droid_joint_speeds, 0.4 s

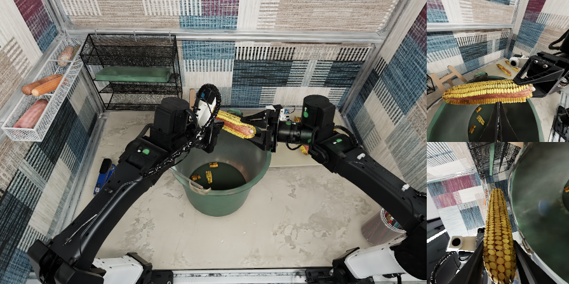R joints 28 80 72 -6 -44 90, 320 -9 353, 29 94 -17, -24 -10 -96, 47. L joints -32 71 78 -28 14 -2, 315 63 371, 64 -68 -36, -69 -71 13, 0. Camera -147 94 885, 62 -2 -79, -2 -100 1

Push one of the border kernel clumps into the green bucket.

[0.00, -0.01, 0.00, 0.00, 0.00, 0.00, 0.97, 0.02, -0.01, -0.02, 0.02, 0.05, -1.67, 1.00]
